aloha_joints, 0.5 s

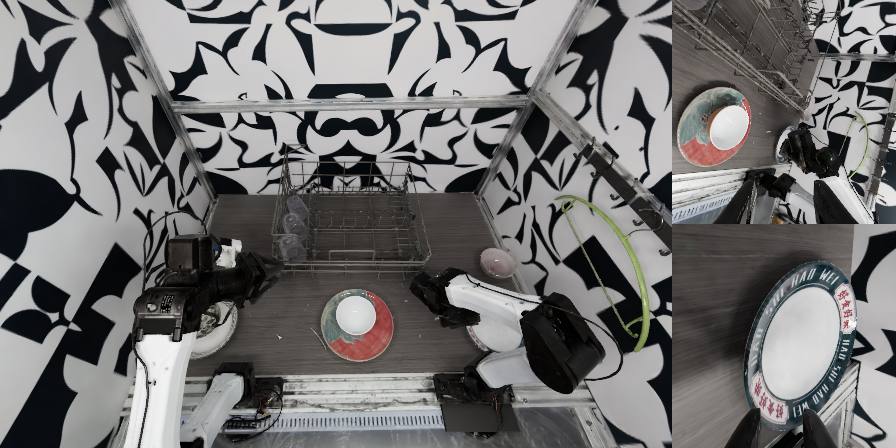R joints 31 82 41 -71 37 41, 167 -325 78, 7 -67 -74, -8 -74 67, 24. L joints 0 49 73 -70 40 -54, 181 192 335, 50 -66 -55, 32 -45 83, 36. Camera -129 63 888, 63 -1 -78, -2 -100 0
[-0.001, 0.851, 1.282, -1.215, 0.690, -0.948, 0.42, 0.546, 1.427, 0.721, -1.231, 0.654, 0.714, 0.27]

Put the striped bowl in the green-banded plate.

[-0.001, 0.851, 1.282, -1.215, 0.690, -0.948, 0.42, 0.108, 1.362, 0.905, -0.989, 0.568, 0.003, 0.42]
